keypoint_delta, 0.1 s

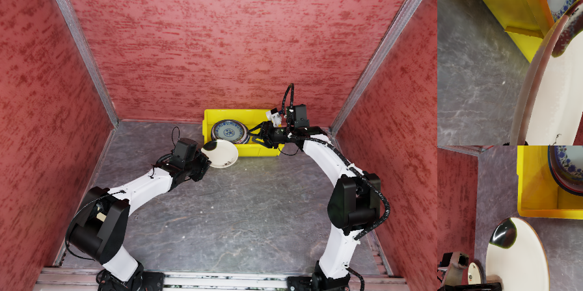R 156 654 585, -78 50 37, 56 83 7, 41. L -11 734 507, 52 62 58, 38 -78 49, 6. Camera 883, 3 78 63, 100 -4 0

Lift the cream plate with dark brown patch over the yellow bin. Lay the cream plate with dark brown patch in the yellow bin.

R500500500497496500502504500 L504490505502492502507485510
